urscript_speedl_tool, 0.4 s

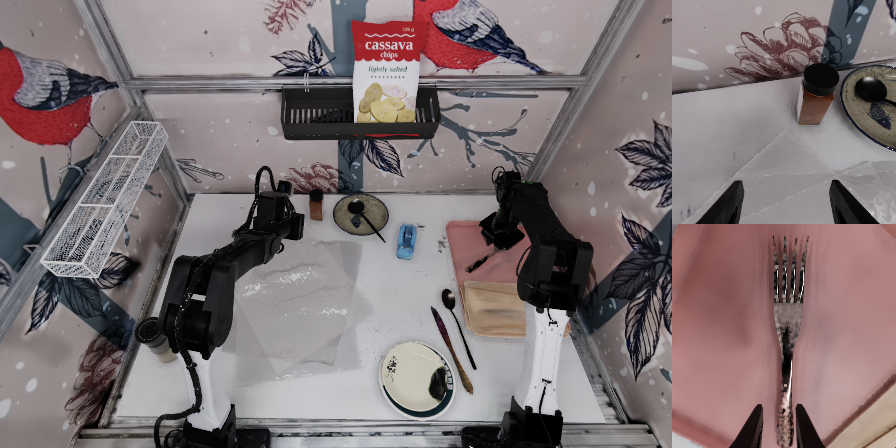R 449 829 611, 11 99 10, 55 3 -84, 25. L -131 761 656, 16 58 80, 98 0 -19, 62. Camera 887, 0 77 64, 100 0 0

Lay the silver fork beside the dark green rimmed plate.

speedl(in_tool([0.001, -0.001, -0.001, 0.00, 0.01, 0.00]), a=5) # right
rq_move(184) # right
speedl(in_tool([0.000, 0.000, 0.000, 0.00, 0.00, 0.00]), a=5) # left
rq_move(82) # left
